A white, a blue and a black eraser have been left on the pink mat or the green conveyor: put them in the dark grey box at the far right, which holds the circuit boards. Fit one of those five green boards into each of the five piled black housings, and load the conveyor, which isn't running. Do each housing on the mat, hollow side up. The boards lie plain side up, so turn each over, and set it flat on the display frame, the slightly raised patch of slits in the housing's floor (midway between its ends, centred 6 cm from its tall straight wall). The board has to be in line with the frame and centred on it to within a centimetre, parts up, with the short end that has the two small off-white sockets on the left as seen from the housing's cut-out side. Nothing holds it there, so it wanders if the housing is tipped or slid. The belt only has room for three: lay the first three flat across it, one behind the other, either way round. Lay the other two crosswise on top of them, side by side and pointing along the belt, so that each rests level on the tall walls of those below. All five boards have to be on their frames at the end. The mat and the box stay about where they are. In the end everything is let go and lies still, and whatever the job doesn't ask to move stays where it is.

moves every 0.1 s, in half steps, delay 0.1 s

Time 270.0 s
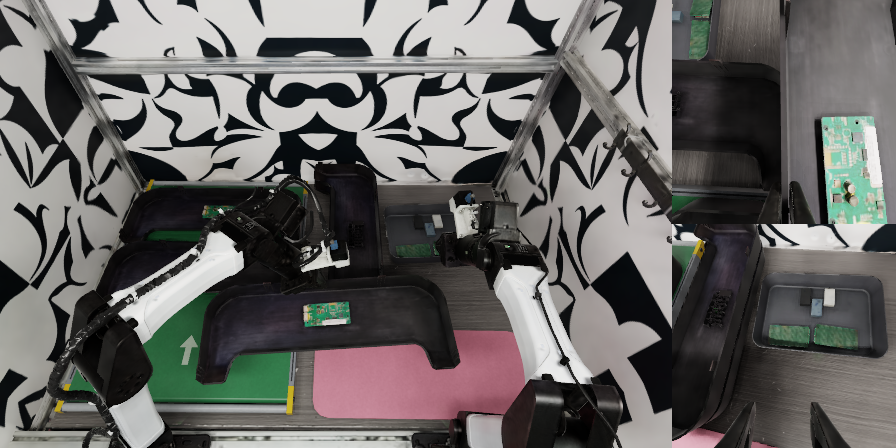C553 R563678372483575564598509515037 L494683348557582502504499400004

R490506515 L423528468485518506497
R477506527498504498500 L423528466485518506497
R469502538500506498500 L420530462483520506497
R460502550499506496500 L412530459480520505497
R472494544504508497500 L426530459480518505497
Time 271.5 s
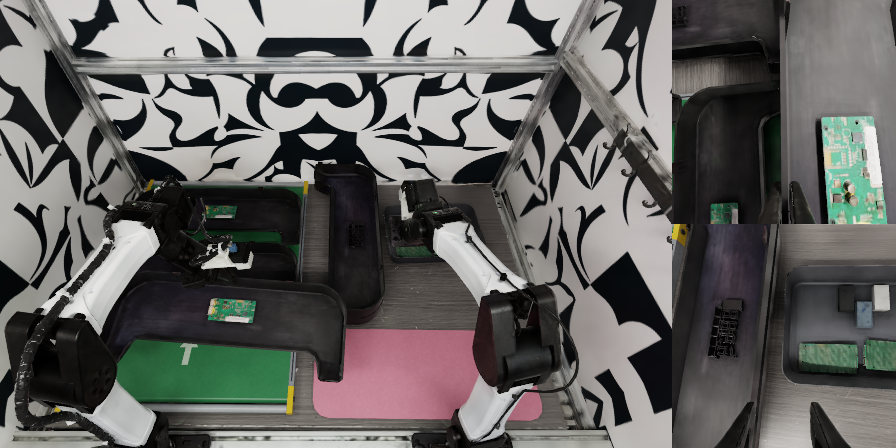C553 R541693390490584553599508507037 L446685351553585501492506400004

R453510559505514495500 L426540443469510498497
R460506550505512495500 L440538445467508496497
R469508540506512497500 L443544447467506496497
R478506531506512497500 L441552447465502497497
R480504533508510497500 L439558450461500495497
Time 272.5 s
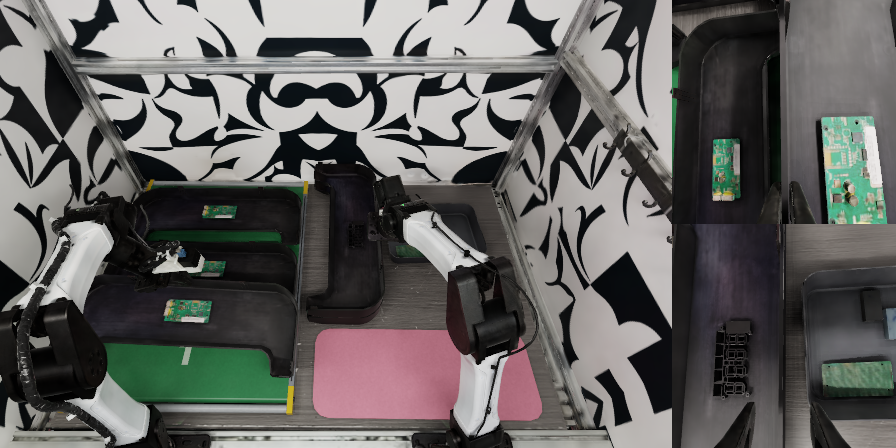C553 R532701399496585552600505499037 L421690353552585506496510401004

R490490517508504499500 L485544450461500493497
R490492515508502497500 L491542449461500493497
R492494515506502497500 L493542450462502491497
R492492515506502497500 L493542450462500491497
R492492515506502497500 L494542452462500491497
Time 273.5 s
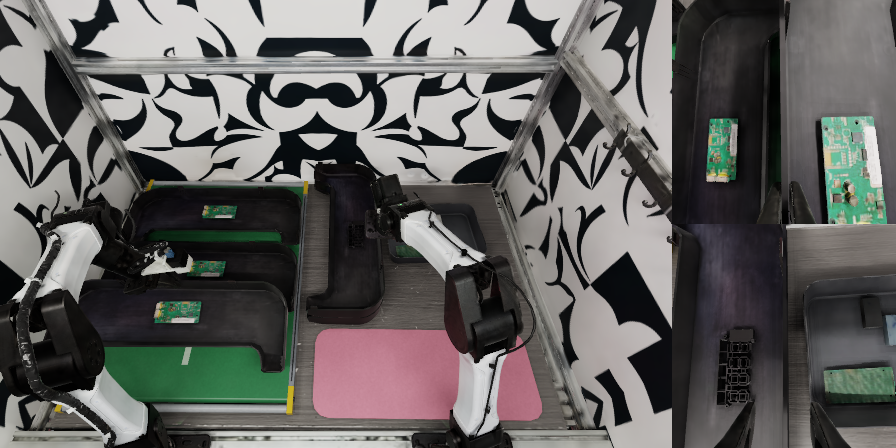C553 R531701401497584555600505498037 L414693354552585507500508400004

L510534450464504491497
L510528450465502493497
L512516452471502494497
L511502458477500495497
L510496466483500494497
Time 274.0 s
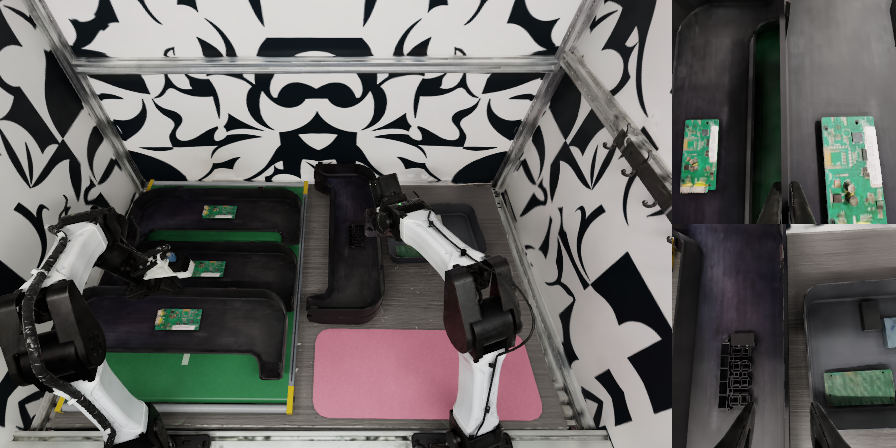C553 R531700401498583555600505497037 L414698351553585499499499400004

L507496475487500496497
L506496483492500497497
L505498489494500499497
L503500496
hold
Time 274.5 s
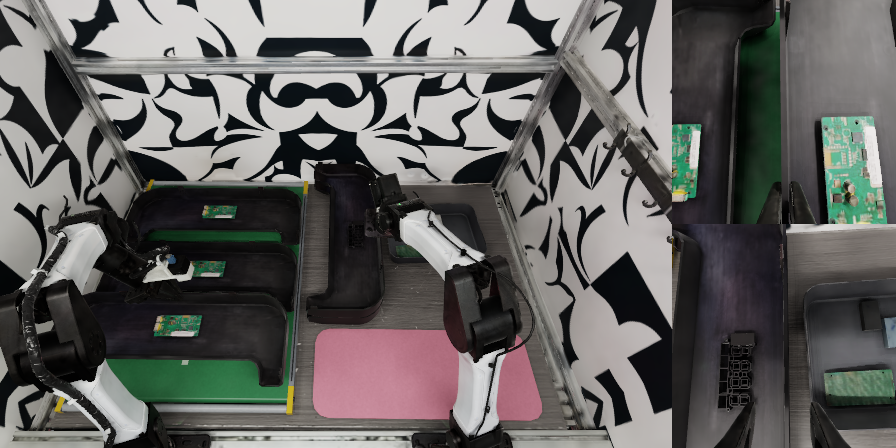C553 R531700401498583555600505497037 L415697348555583494499493400004

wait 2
R500504502 L500508500
R501508506 L500514500
R502520512 L498530500
R500528518 L497544504
R501536520 L495556509
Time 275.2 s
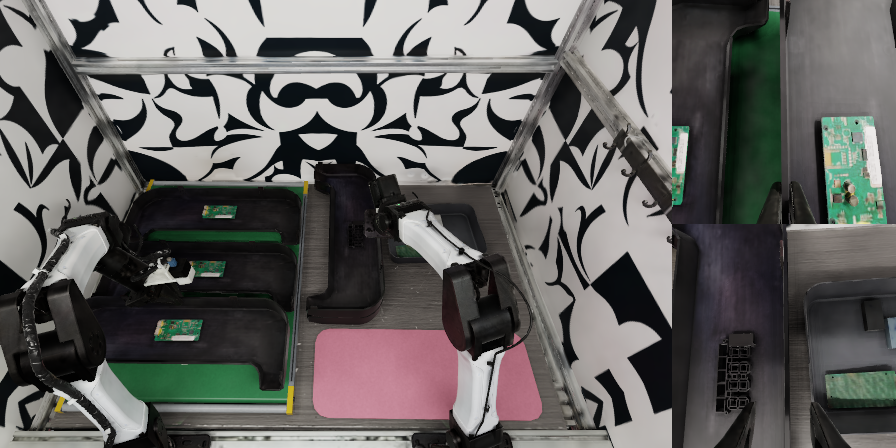C553 R530702402498584555600504497037 L416699346555583491499490401004

R498536518 L496562515508500501497
R500524514 L494546519510500503497
R501520508 L493540521510500503497
R504518503 L493536523512500502497
R504522499 L494534519510500503497
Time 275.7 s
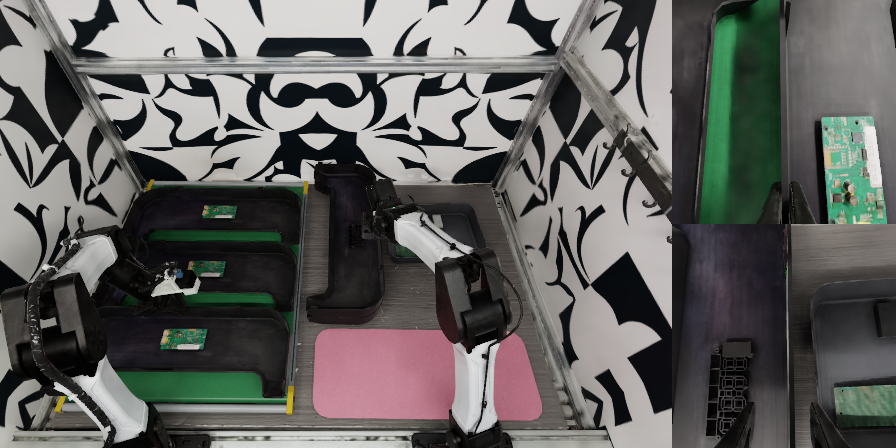C553 R529707405498583556600505497037 L416709345556583490498489401004

R505526495 L494534517508500501497
R507530491 L494528519508500501497
R509530489 L494524519508500501497
R509528489 L496520515508500501497
R509524489 L496520515508500501497
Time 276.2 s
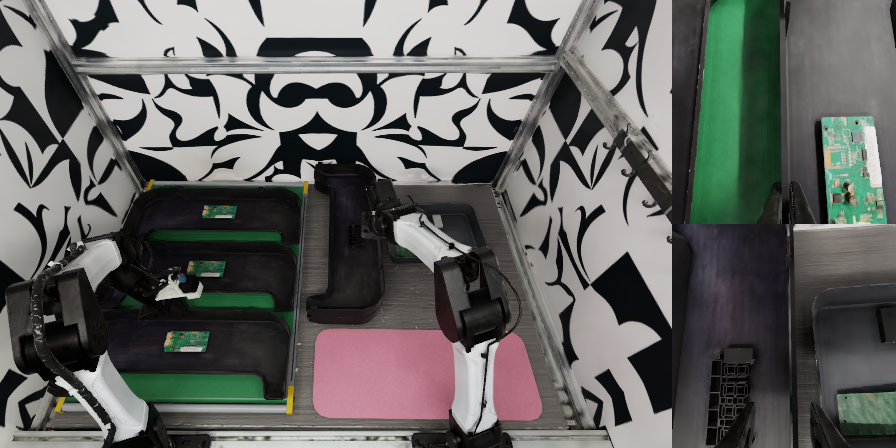C553 R529708406497582557600505498037 L416714345555583490498490401004

R509522489 L496520513508498501497
R509522489 L496518515506500501497
R509522489494498499500 L496514515506500501497
R507518489 L496510515506498501497
R503510494 L496506515508498501497
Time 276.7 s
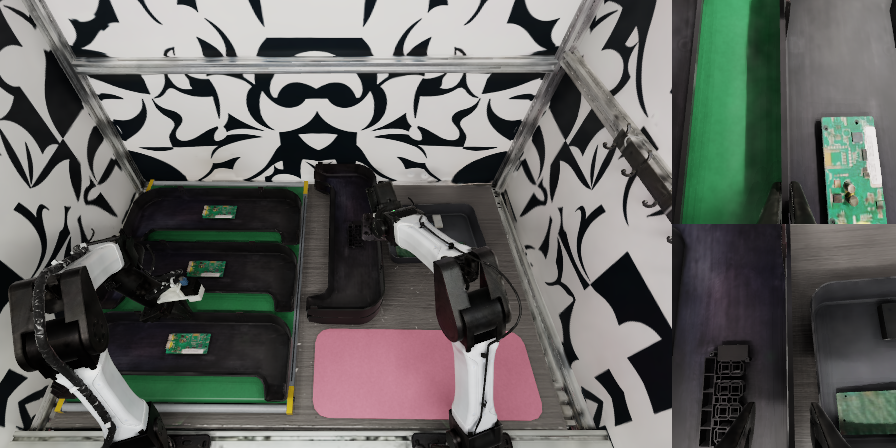C553 R530710406498583556600505497037 L416717345555583490498490401004

R499506496 L496504513508500501497
L496504513508500501497
L496504513508500501497
L496504513506500501497
L496502513506500501497
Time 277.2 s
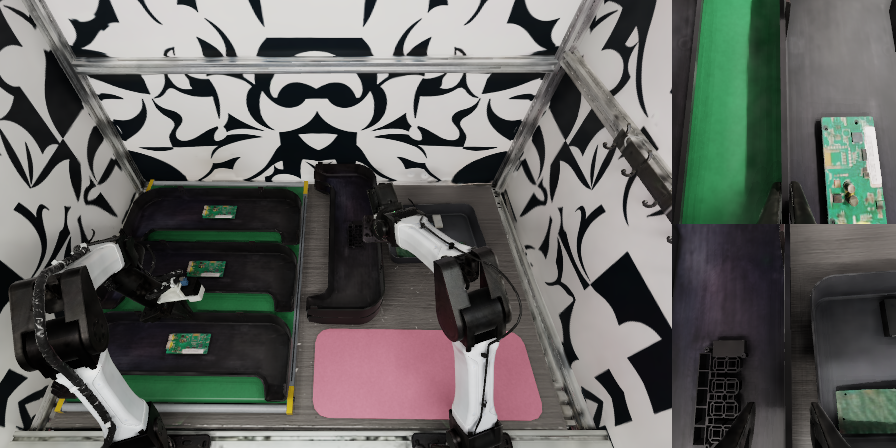C553 R530711405497583555600505498037 L416717345555583491498490401004

L496502513506500501497
L498502512506500501497
L498502512506500501497
L498502512506500501497
L498502512506500501497
L498502512506500501497
R500500500500500500463 L498502512506500501521
R500500500500500500463 L497502510506500501521
R500500500500500500485 L497502508504500501515
L501498494
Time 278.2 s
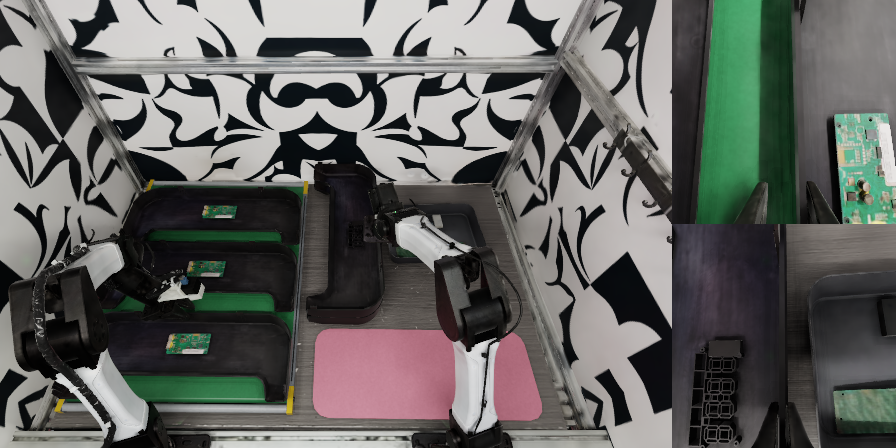C553 R531711405497583555600504498004 L415718348555583494499494400024

R496498501 L501498494
L501498494
R498492500 L501492494
R500486498 L501484494
R500470498 L501466494
R499452496 L501446492
R501436494 L501430492
R501420492 L503420490
R501418496 L504430487
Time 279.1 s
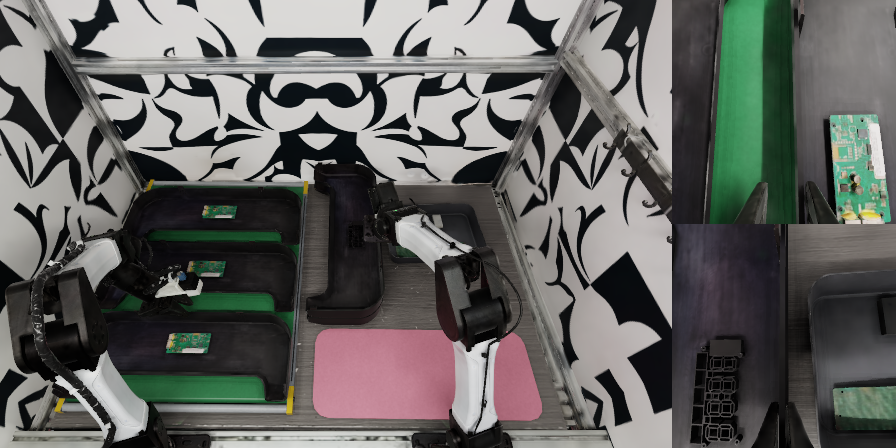C553 R531711404498585553600504498004 L415713349555584495499495400024

R500414500506502501497 L506444483494500499500
R501418504510502503497 L507464477492500497500
R499422508513502504497 L507476477490500497500
R497424508513502506497 L505478479492500499500
R497424508513502506497 L504480483494500499500
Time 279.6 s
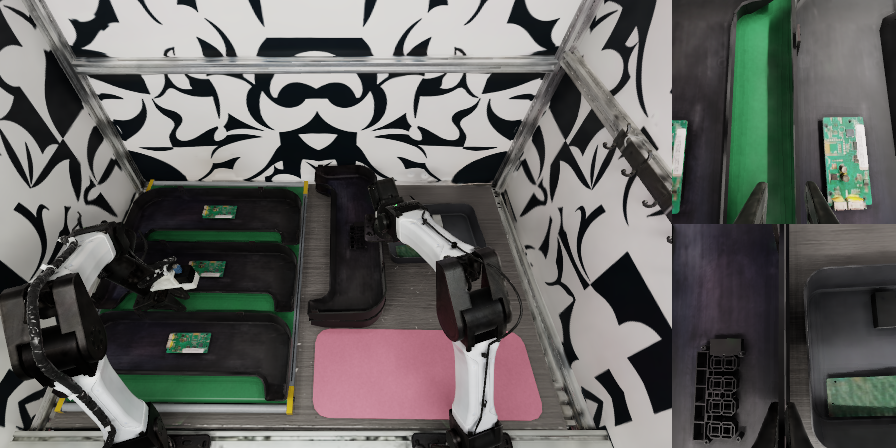C553 R532709403499587550600502499004 L415707349554584495499495400024

R497424508515502506497 L504480485
R497424508515502504497 L504480485
R497426508515502504497 L502482488
R496432513515502506497 L503486492
R492450519515502506497 L501494494
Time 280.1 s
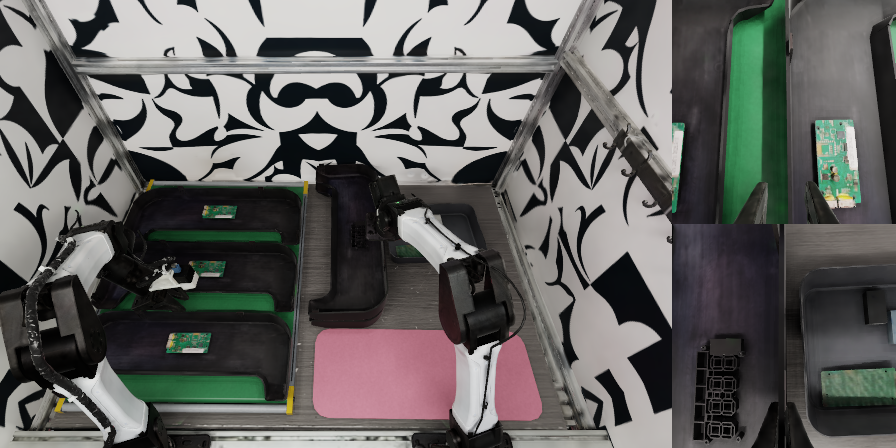C553 R532704402500586550600501498004 L415705347555583494499493400024

R492476517511502505497
R495502511
R497512506
R497512506
R497512504
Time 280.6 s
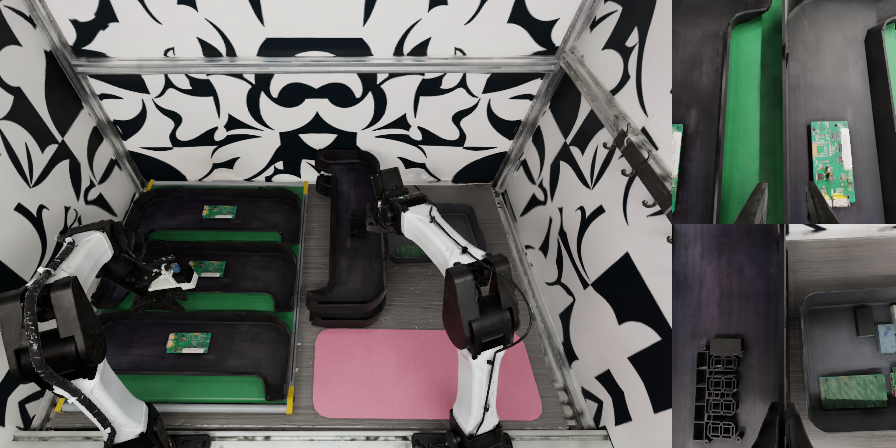C553 R532698404498583555600504498004 L415704347555583493499493400024

R496514503
R498516500
R500518498
R499518496
R499518496
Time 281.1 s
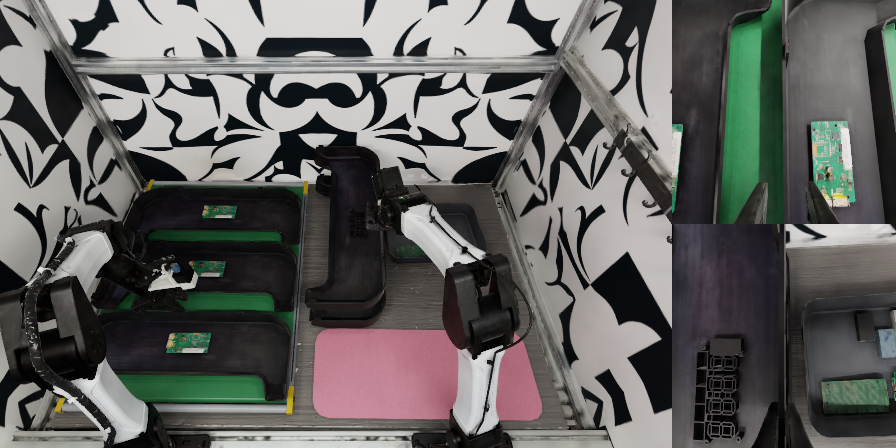C553 R531697405498582557600505497004 L415704347555583493499493400024

R499518496
R499516496
R501514496
R501506496
hold
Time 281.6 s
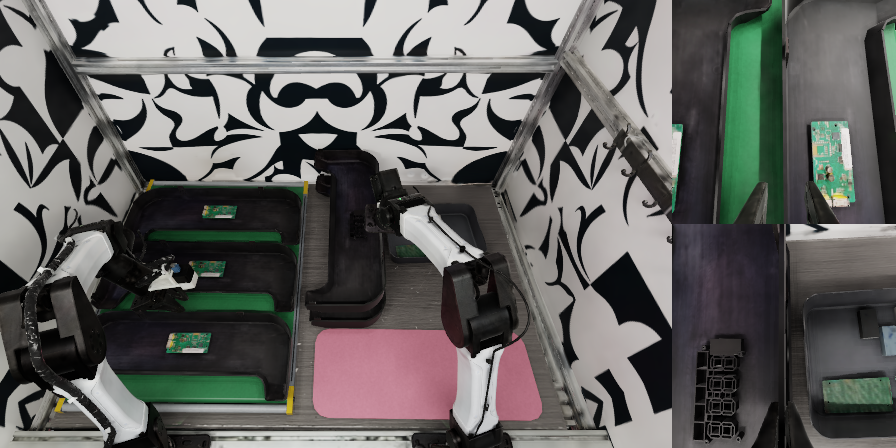C553 R531700404498583555600504498004 L415704347555583493499493400024

hold
hold
R504496497500494500497 L506500501498496498500
R507494493500490502497 L512498500496494497500
R518486483498480502497 L532492498489486491500
R527474474499470504497 L548488496482478488500
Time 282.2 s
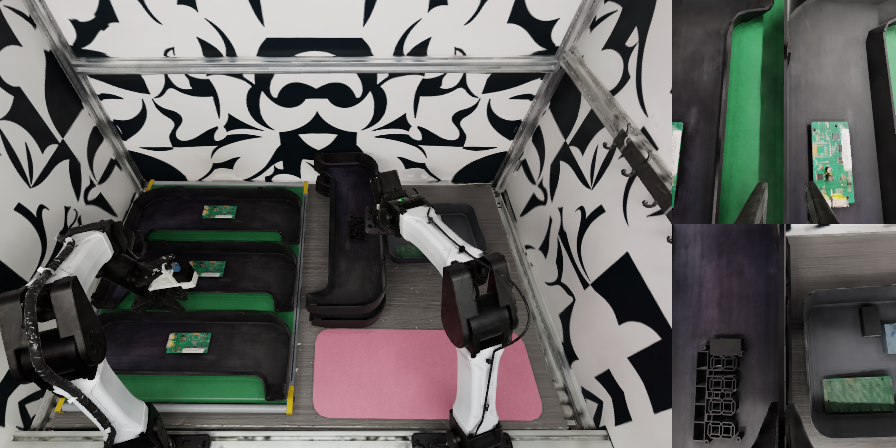C553 R531701403497584554600504499004 L416704347555583493501491400024

R538456467503458506497 L572480492475470481500
R547438461507450507497 L585474489471464478500
R543430456509444509497 L589468490468460474500
R532436451509438509497 L590466492466456472500
R524456438507434507497 L588466494466456472500
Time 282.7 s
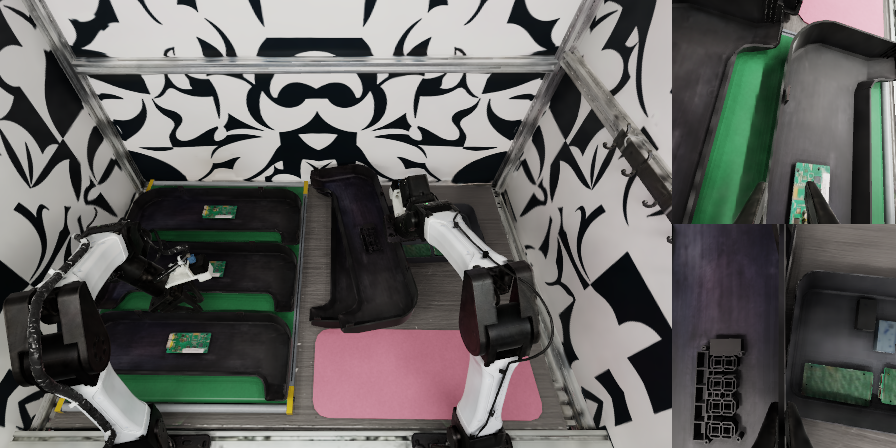C553 R540700397484585550598506520004 L427701345562578491517475405024

R520474425503432508497 L586464495464456471500
R517486415501432508497 L584460497464456471506
R515488413499432508497 L581458499464456471506
R510486410501432510497 L579456500464456471540
R507486404502430512497 L577452502464458469540
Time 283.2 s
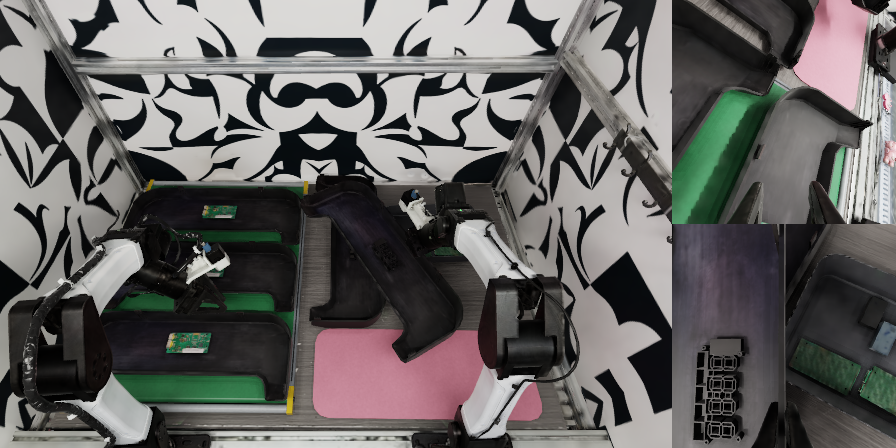C553 R548700387468585542586507551004 L442696343574567492535453419038

R502490397502430514497 L573450502463458467525
R498494391500432514497 L569448505463460467505
R491496384498432516497 L563444506461462467500
R486496377496432517497 L560440508461462467500
R481492369492436519497 L554438509463466467500
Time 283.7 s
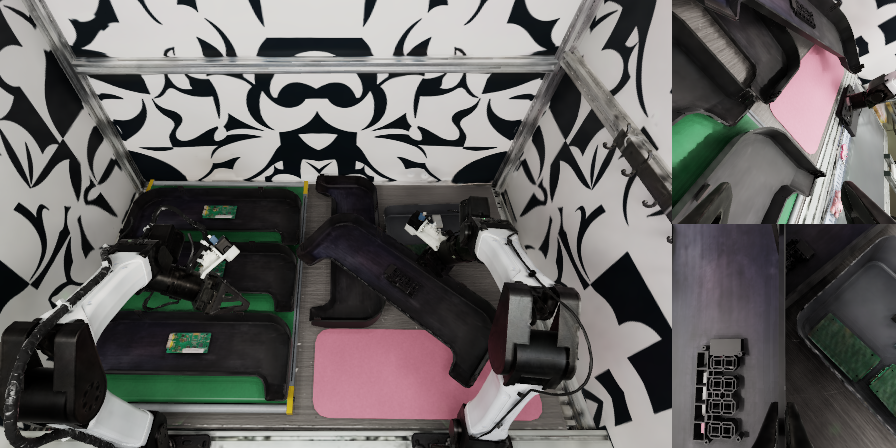C553 R553703374455584530562506578004 L454688341584555498544431443072

R476490364491440521497 L547438508463468467500
R474484382489452522497 L538450509472476471500
R470484379485458524497 L531452508474480473500
R465486374481462525497 L529452508474482475500
R464486370477466525497 L527452506477484477500
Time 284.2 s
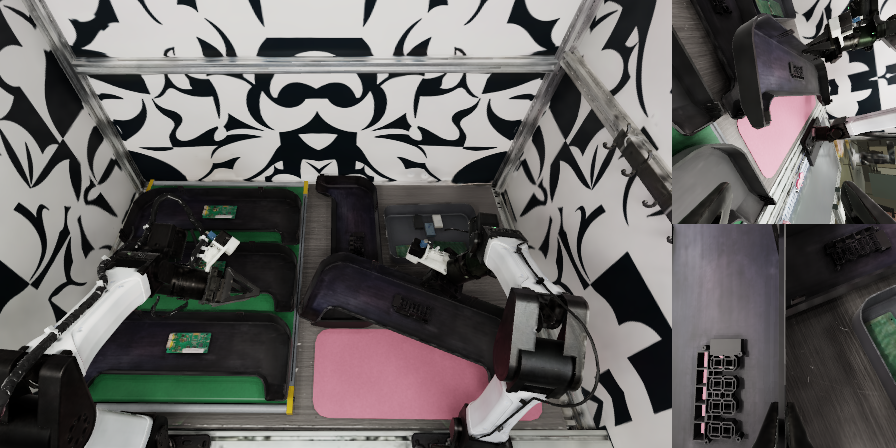C553 R553705359448584515536505593004 L460680342590543505543415469072

R464486364473468526497 L527446506474482475500
R464482370473472526497 L523446505474482475500
R466482379473478524497 L521450505477484477500
R468478393473484524497 L519446508477484477500
R469474407475488524497 L519446508477486477500
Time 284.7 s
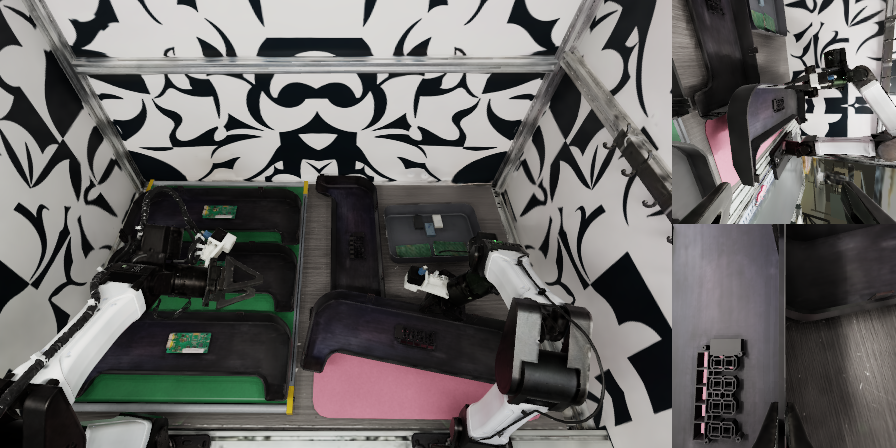C553 R551708345445583502518510598004 L463672342593535511536407491072

R471474415475492522497 L517448506479488477500
R474472425475496522497 L513460504487492481500
R475472433473498522497 L513464504492494485500
R476472439473500522497 L510468503494496487500
R476472439473502522497 L512466502496496486500
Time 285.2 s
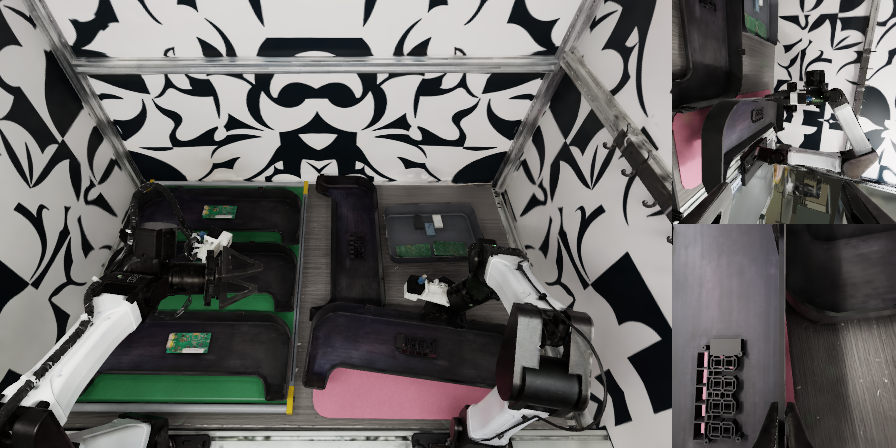C553 R550708341444583499512510599004 L465666343595528515527404508072

R476472441472502520497 L510468501496496486500
R476472441472502520497 L510470501498498488500
R476474443474502520497 L508472503500498488500
R479476448476502515497 L508472501501498490500
R484482454477502511497 L508478501503500492500
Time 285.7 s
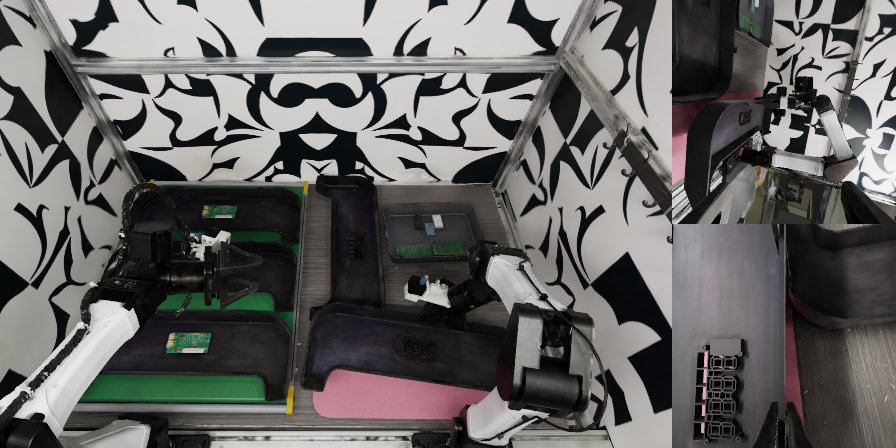C553 R549706339440580497511513599004 L465662343595524518521404517072

R487486459479502509497 L508480501507502493500
R492492467482502504497 L508486501509504495500
R495496474486500502497 L508488499510504497500
R498498482490500501497 L508490499510504497500
R501500490494500499497 L508490499512504496500
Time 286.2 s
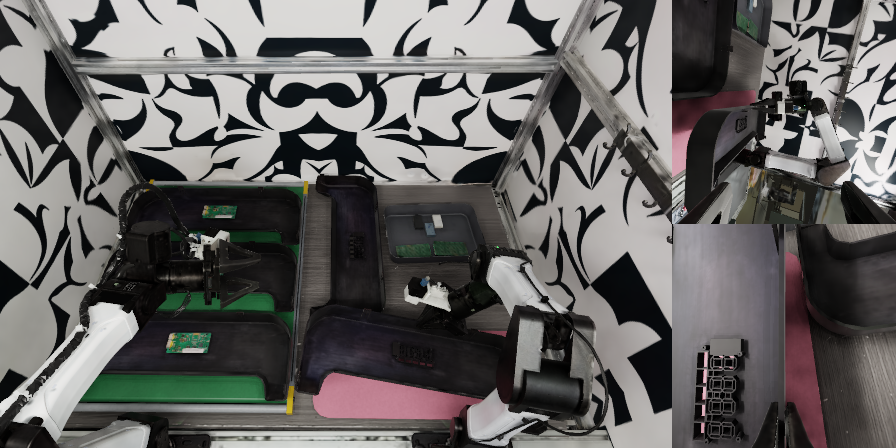C553 R547704334437577492511520597004 L465661343596523519519404520072

R501500494 L506490499510504497500
L504492499508504499500
L502492500506502499500
L502494500
L500496502
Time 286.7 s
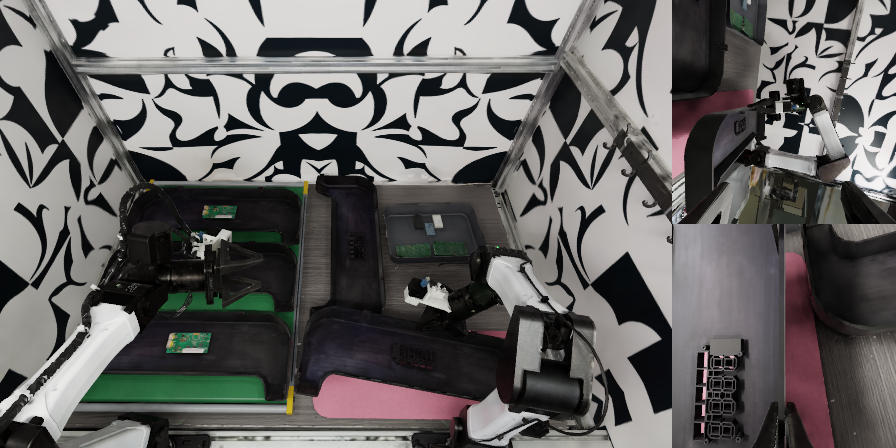C553 R547704333436576490511522597004 L466660343596521518518403517072

hold
hold
hold
R502504502
R504508501502498498497
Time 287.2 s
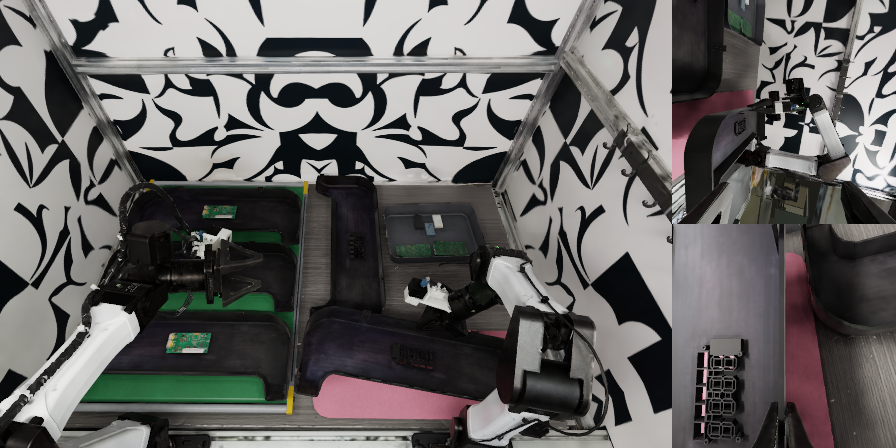C553 R547704333436576490511522597004 L466660343596521518518403515072

R506514503503496496497
R509522505505494495497
R513530510509492493497
R516536514511490492497
R518542516513488490497
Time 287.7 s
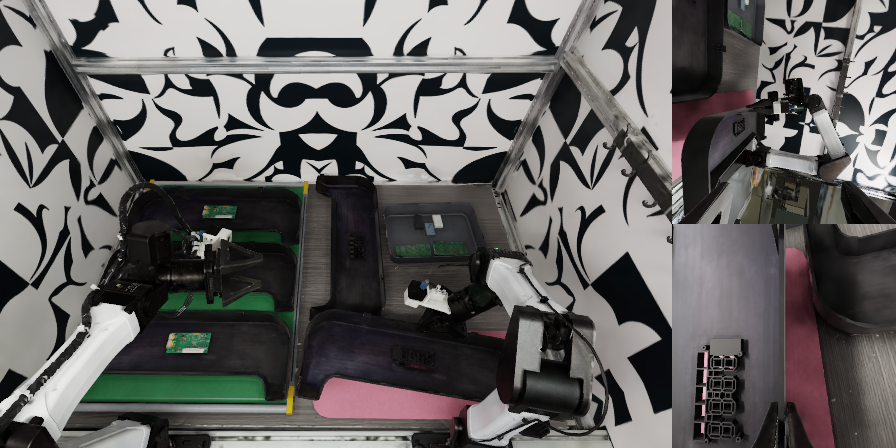C553 R547705333437577490510521597004 L466660343596521518518403515072

R520546517513488490497
R521548519513488490497
R521548523513490490497
R521548523513490490497
R521548523513492490497
